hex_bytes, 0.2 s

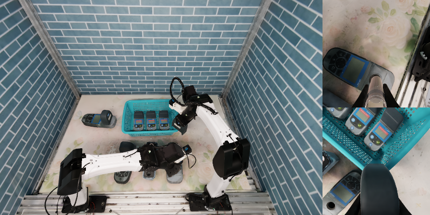R 115 695 488, -24 94 24, 70 0 71, 41. L 89 745 274, 52 82 24, 44 -1 -90, 23. Camera 890, 1 76 64, 100 -1 0

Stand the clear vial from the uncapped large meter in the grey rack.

800800800800800800AF180A7B76E28C57EE737DDC
